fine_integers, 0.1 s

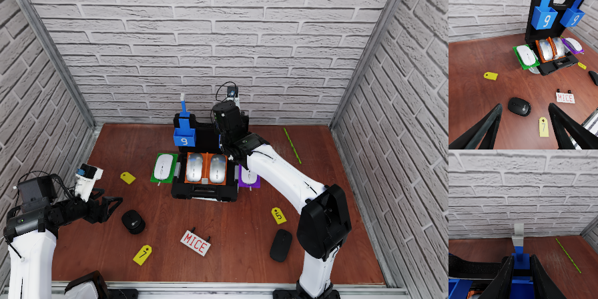R 496 -77 316, 95 -6 -31, -6 -100 1, 27. L 244 288 211, 67 -45 -59, -45 -88 15, 75. Camera -119 -43 881, 63 -1 -77, 0 -100 2
49640,-7733,31631,25101,-571,18157,2732,24423,28838,21128,24849,-4985,11854,7543

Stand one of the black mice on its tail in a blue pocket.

45939,-8580,32092,25355,36,18317,2780,24952,29476,19753,26059,-2826,10578,7572
